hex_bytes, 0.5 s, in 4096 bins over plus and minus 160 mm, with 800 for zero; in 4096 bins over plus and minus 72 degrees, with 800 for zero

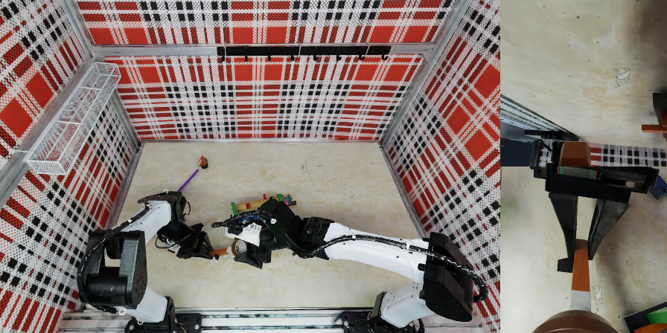R -28 715 298, -75 65 10, 11 -2 99, 69. L -127 802 309, 63 75 -20, 20 9 97, 13. Camera 886, 0 77 64, 100 0 0

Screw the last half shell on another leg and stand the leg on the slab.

8067F78008068051B338F7F18008038027F9803FFF
